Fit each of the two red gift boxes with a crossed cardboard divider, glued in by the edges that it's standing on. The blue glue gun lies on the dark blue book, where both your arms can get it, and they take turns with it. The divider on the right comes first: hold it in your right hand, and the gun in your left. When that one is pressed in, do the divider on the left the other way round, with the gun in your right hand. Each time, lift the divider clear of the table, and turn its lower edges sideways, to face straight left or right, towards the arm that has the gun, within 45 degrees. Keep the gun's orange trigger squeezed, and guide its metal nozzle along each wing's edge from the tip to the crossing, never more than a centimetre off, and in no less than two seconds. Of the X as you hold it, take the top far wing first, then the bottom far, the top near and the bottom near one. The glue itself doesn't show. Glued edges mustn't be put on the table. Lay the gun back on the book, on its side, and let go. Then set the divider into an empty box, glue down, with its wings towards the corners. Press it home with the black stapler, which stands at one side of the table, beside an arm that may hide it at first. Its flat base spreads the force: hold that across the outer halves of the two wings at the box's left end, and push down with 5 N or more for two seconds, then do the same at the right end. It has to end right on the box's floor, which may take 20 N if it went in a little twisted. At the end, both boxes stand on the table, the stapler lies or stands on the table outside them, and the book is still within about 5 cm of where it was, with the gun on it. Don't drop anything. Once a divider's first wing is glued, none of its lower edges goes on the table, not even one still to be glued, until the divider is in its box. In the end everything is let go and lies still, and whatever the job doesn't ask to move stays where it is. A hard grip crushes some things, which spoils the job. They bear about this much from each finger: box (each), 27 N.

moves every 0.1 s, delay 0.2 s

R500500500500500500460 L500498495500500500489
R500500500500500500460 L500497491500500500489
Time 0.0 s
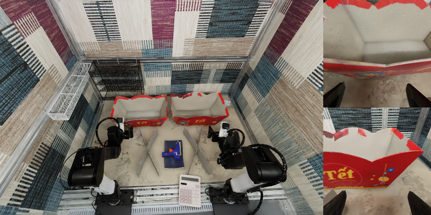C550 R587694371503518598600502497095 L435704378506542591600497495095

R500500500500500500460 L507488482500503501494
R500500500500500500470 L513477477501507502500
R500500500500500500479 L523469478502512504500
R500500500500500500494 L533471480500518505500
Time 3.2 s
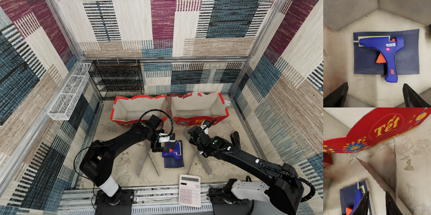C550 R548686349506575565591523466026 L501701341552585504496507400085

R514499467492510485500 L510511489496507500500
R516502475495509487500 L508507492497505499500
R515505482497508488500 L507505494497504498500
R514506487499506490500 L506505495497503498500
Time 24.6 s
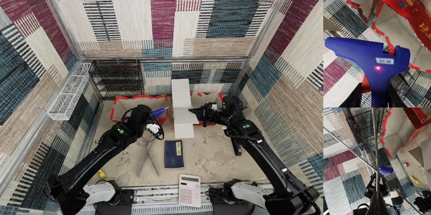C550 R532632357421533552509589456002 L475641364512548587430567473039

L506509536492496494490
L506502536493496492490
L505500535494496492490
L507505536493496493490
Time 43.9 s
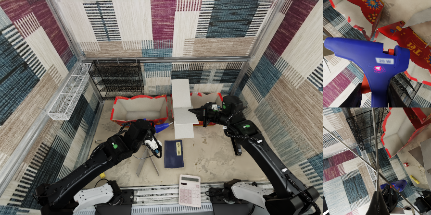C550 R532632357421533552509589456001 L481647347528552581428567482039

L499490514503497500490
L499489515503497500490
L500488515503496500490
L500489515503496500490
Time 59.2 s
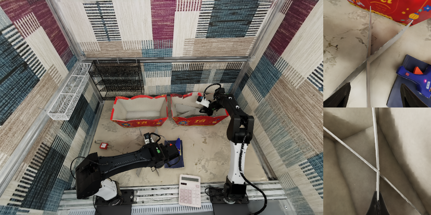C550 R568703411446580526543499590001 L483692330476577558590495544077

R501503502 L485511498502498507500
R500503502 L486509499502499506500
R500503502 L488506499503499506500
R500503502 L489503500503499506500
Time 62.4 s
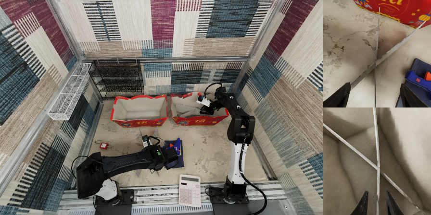C550 R569700410447580526543499590028 L479695330470574560589499546077

hold
R499502500
R499502500
hold
R499502500
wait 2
R500502500
R500502500
R500502500
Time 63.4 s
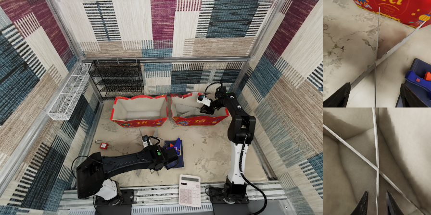C550 R569699411447580527543498590028 L479695330470574560589499546077

R500502500
R500497499
R501491499
R504479497
R506467496
R512457494500501500500
R516455490
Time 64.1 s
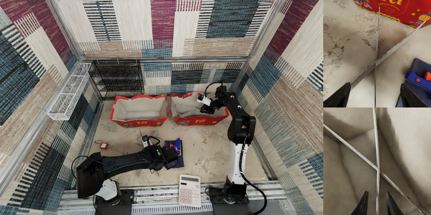C550 R569696411447580527543498590028 L479695330470574560589499546077

R524463481497507500500
R529471473495511500500
R532479467494514500500
R523485478496511500500
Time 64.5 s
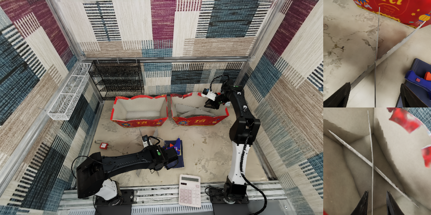C550 R573684411448579532544494589028 L479695330470574560589499546077

R524487480498513499500
R525490480498515499500
R530491475498518499500
R535486476501520499500
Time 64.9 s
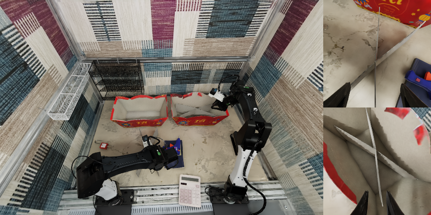C550 R583677401453581535556497583029 L479695330470574559589499546077

R536485477503521498500
R532489479502519499500
R531495479502520499500
R532500477501521499500
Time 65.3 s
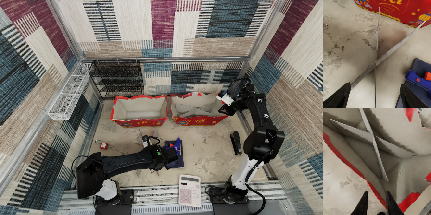C550 R592673390461582542570497571029 L479695330470575559589499546077

R529503478501519499500
R529506478501520499500
R529510478502520500500
R527514478501519500500
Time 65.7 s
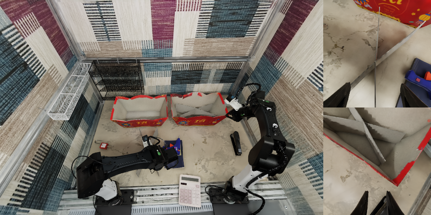C550 R601673380471582549582496556029 L479695330470575559589499546077

R527516479501520500500
R526517479501520500500
R524518479501519500500
R525519478501520500500
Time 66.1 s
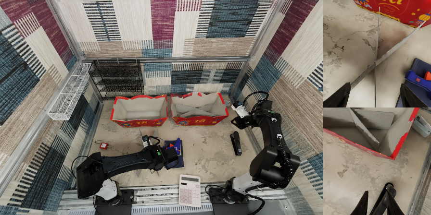C550 R608677370480582553592496540029 L479695330470575559589499546077

R525520478502521500500
R523520480502519500500
R524521480501520499500
R524520482502520499500
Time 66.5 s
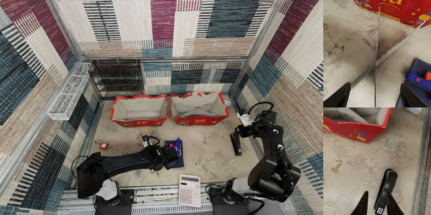C550 R614684360490583555598498522029 L479695330470575559589499546077

R523520482501519499500
R518513490502514499500
R515513498502510499500
R513514501502508499500
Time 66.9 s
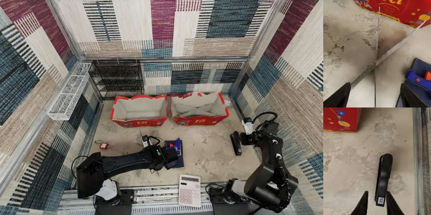C550 R618691351500584555600498504029 L479695330470575559589499546077

R512517501501508500500
R511516501501507500500
R511513502502506499500
R510511502501505499500
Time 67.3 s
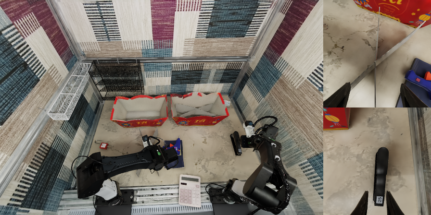C550 R620696350503583555600498497029 L479695330470575559589499546077

R508511504501504499500
R508510506501503499500
R507512506501503500500
R506513506
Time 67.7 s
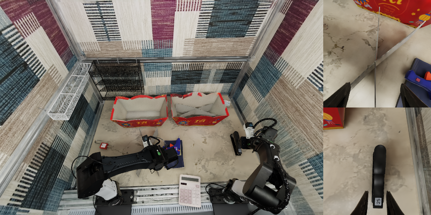C550 R621698349506583556600497494029 L479695330470575559589499546077

R505511505
R504508504
R504506504
R504506503
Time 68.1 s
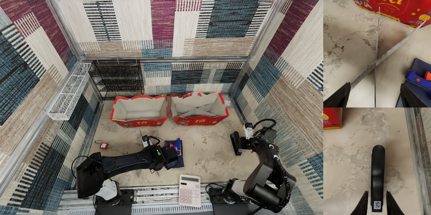C550 R622700350506582557600497493029 L479695330470575559589499546077

R504507503
R503507503
R503506502
R502503501
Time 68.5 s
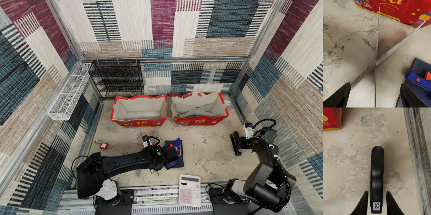C550 R622700350507582557600497492029 L479695330470575559589499546077

hold
hold
hold
hold
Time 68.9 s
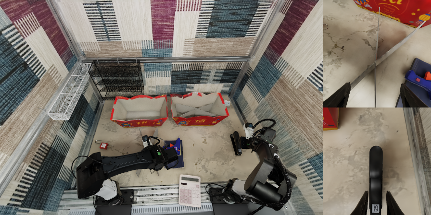C550 R623701351507582556600498491029 L479695330470575559589499546077

R499505502499500500525
R499510504499500500525
R499517507499500500513
R499520508
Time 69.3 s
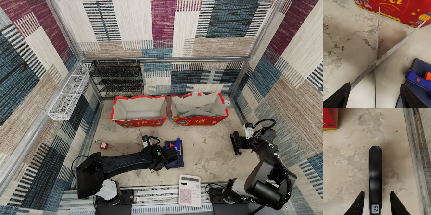C550 R623702351507583556600498491046 L479695330470575559589499546077

R500514508
R502511508
R502508509503500498500
R501509508
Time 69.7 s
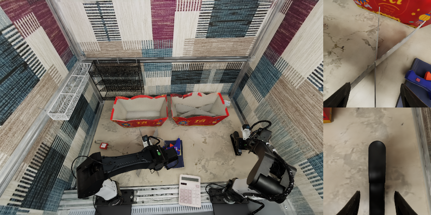C550 R623709352506584554600499491053 L479695330470575559589499546077

R501508506
R501504506
R501504506
R500505505
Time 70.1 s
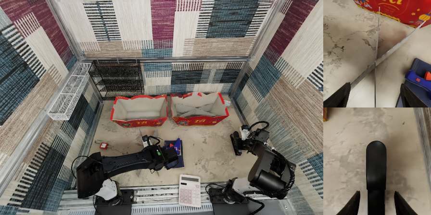C550 R623712353507583555600498490053 L479695330470575559589499546077

R500508505
R500506504
R500503504
R500500503
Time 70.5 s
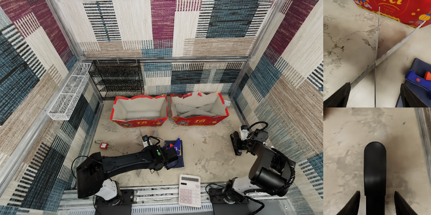C550 R623714354507583555600498490053 L479695330470575559589499546077

R499499502
hold
hold
R499500501500499500495
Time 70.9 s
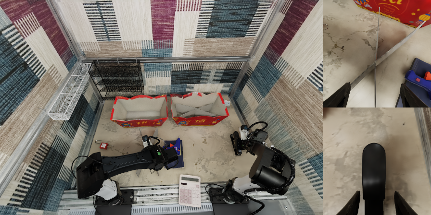C550 R624715355508583556599497490053 L479695330470575559589499546077

R500500500500499500495
R500499500500499500494
R500499500500499500494
R500499500500499500494
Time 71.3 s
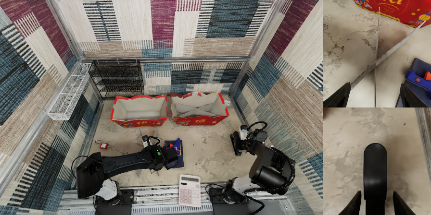C550 R623715355507583556600497491049 L479695330470575559589499546077

R500499500500500500494
R500500500500500500494
R500499500500500500494
R500500500500500500494
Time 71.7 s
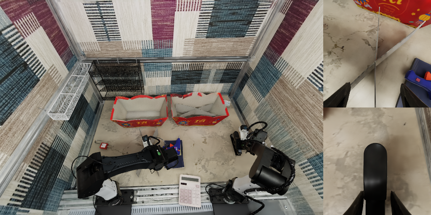C550 R623715355507583556600497491040 L479695330470575559589499546077

R500500500500500500494
R500499500500500500494
R500499500500500500494
R500500500500500500494
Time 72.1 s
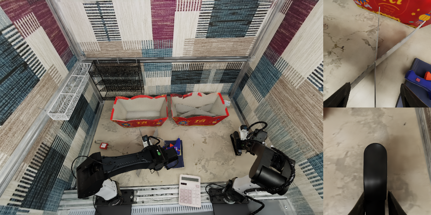C550 R623715355507583556600497491033 L479695330470575559589499546077

R500500500500500500494
R500500500500500500494
R500500500500500500494
R500500500500500500495
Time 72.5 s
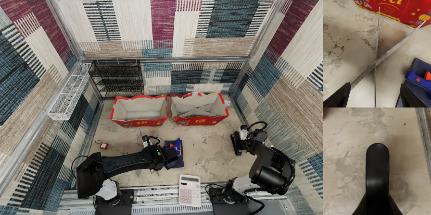C550 R623715355507583556600497491026 L479695330470575559589499546077

R500500500500500500495
R500500500500500500507
hold
hold
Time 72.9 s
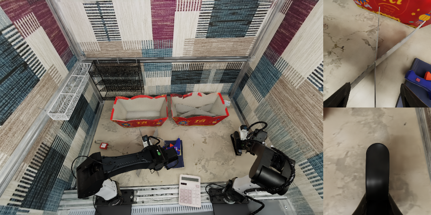C550 R623715355507583556600497491026 L479695330470575559589499546077

hold
R500494500
R500489500
R500477500
R500465500
R501451504
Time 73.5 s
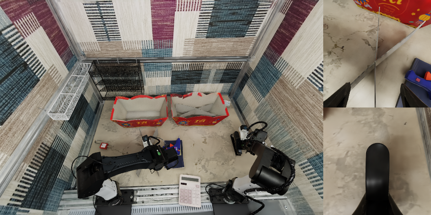C550 R623715355507583555600498491026 L479695330470575559589499546077

R504440510504500497500
R503432520506501495500
R501428526506502494500
R496427531506504494500
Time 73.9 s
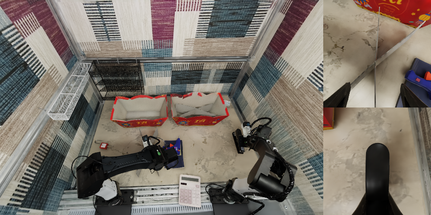C550 R623703355507584554600498491026 L479695330470575559589499546077

R495426533507506495500
R491429536507508497500
R489434538506508499500
R485451538503507502500
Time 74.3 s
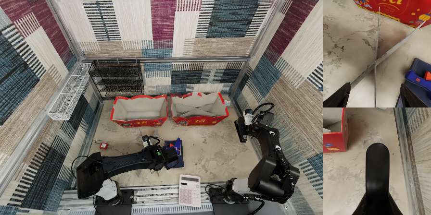C550 R621683365511581558599493491026 L479695330470575559589499546077

R483465535501507503500
R482474532500506504500
R488480522501505503500
R485480522502504502500
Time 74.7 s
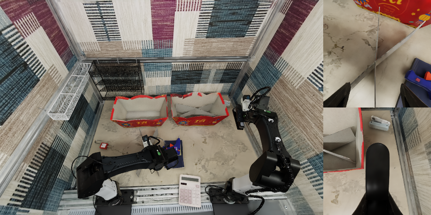C550 R615670377512579560599494489026 L479695330470575559589499546077

R480480524502502501500
R472479532502500502500
R478481527503500501500
R478484523503501501500
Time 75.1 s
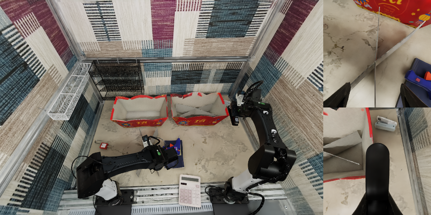C550 R608668384509583555599497489026 L479695330470575559589499546077

R476487521502501501500
R471486527502500501500
R476486524503500501500
R475488522503500501500
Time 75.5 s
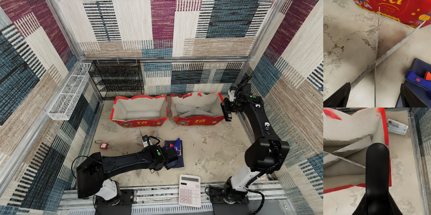C550 R599668391505585553600498492026 L479695330470575559589499546077

R474489520503501500500
R469489525503500500500
R475488521504501500500
R473490520504501500500
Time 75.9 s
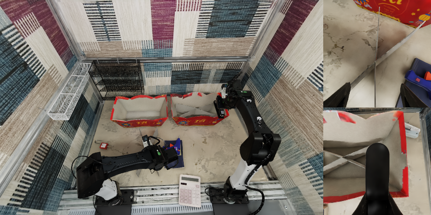C550 R589669397503586550600499496026 L479695330470575559589499546077

R472491518503502500500
R467492522503502500500
R474491519504502500500
R472493516503502500500
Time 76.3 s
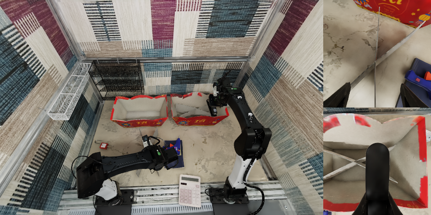C550 R579670402501587549600499499026 L479695330470575559589499546077

R472493514503503500500
R466493518504503500500
R474492514504503500500
R471494511504503500500
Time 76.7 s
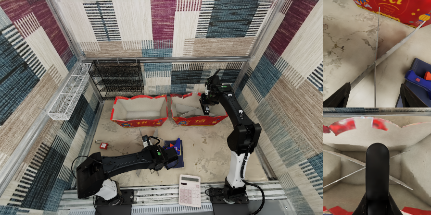C550 R569672406500588547600500501026 L479695330470575559589499546077

R471494511504503499500
R466493514504504499500
R473492512505503499500
R471495508504503500500
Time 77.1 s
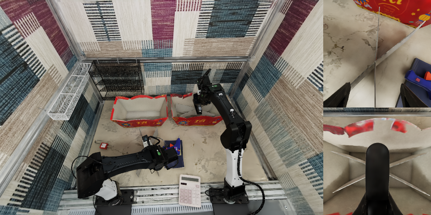C550 R557675409500589546600499502026 L479695330470575559589499546077

R473497505504504499500
R471496509505505500500
R474496508506504500500
R479498505505504500500
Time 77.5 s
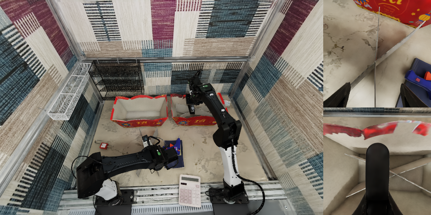C550 R546677411500589546600499503026 L479695330470575559589499546077

R486497505505504500500
R490497507506505500500
R491497509506504500500
R491496509507504500500
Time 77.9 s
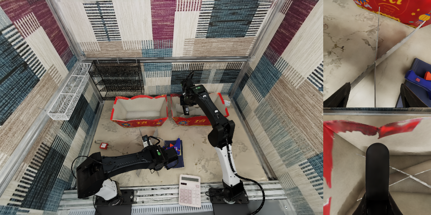C550 R538680410500589545600499503026 L479695330470575559589499546077

R492496510507503500500
R495498510506503500500
R498500510506503500500
R500502510506503500500
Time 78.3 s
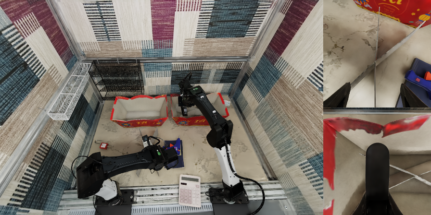C550 R535682410501589546600498502026 L479695330470575559589499546077

R500501509506503500500
R499490510507503501500
R499480511509503502500
R499478510509503502500
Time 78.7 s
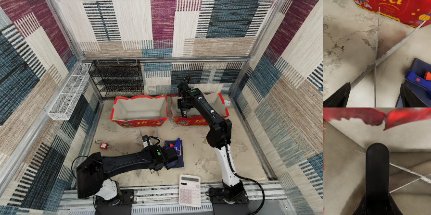C550 R535688410502590543600497502026 L479695330470575559589499546077

R499479510509503502500
R499479509509502501500
R500479509508502501500
R500481507507502501500
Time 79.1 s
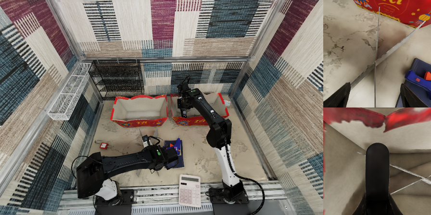C550 R535688411502590544600497501026 L479695330470575559589499546077

R500482504506502501500
R499483503505501501500
R499485502504500501500
R500488500
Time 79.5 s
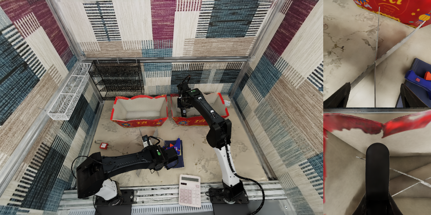C550 R535687412503588548600497500026 L479695330470575559589499546077

R501492501
R501496500
hold
R500502500
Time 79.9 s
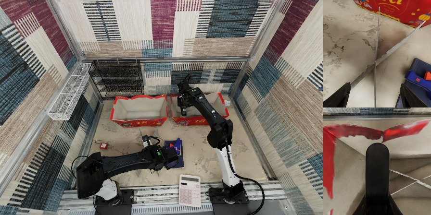C550 R535683412502586550600498499026 L479695330470575559589499546077

R500502500
R500502500
R500502500
R500502500
R500502500
R500502500
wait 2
R500506500
R500510500
R500516500500500501500
R500520498
R500513499
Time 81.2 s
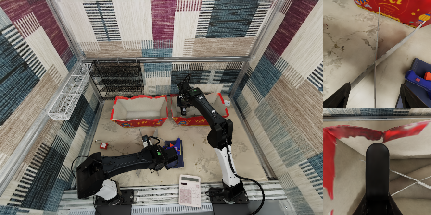C550 R535684413502586550600498499026 L479695330470575559589499546077

R498505502502501502500
R498502502503501503500
R499506500
R500508498
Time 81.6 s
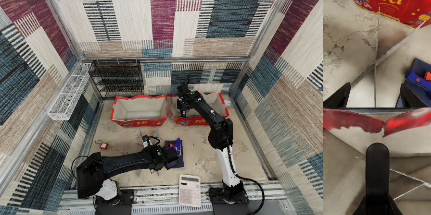C550 R535689412503587550600497499026 L479695330470575559589499546077

R499508498
R499511497
R499512497
R499512497
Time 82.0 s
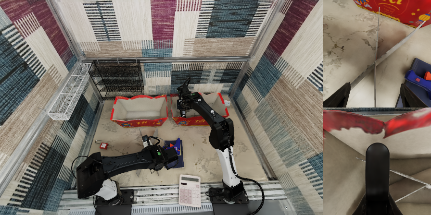C550 R535690413502586552600498499026 L479695330470575559589499546077

R500512496
R500512496
R500512495
R500511495
